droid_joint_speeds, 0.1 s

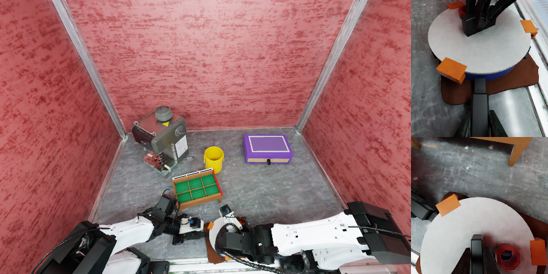R joints 84 83 43 -28 26 51, 107 -18 65, 49 26 -83, 47 -88 -1, 12. L joints -28 73 13 -4 47 55, 119 100 28, -8 -78 -62, -99 10 0, 18. Camera -99 62 803, 70 -1 -71, -4 -100 -2

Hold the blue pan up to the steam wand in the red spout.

[-0.08, 0.19, 0.17, -0.11, -0.10, -0.03, 1.00, 0.00, 0.00, 0.00, 0.00, 0.00, 0.00, 1.00]
